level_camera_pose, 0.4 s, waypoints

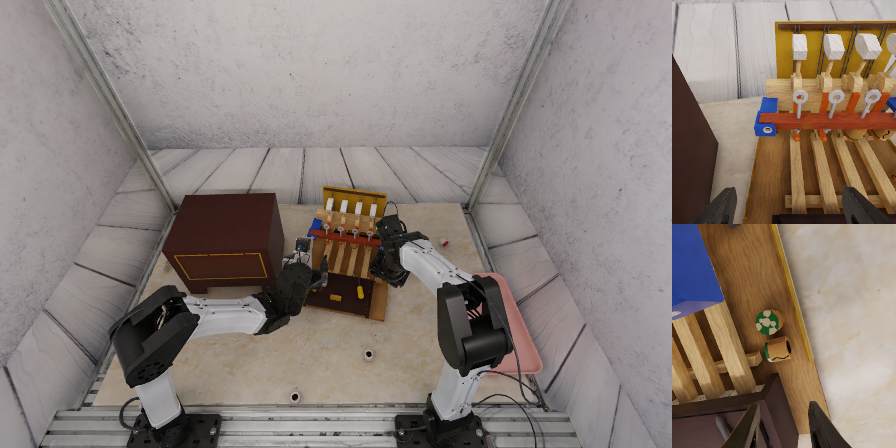R 134 787 501, -8 96 28, 85 21 -48, 36. L -74 722 522, 20 28 94, 98 -1 -21, 72. Camera 881, -1 74 67, 100 1 0
R533697375492596528585521452036 L481680381520528594598499479072

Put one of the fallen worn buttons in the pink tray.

R533698380490595529582524448041 L481681381520528594598499479072
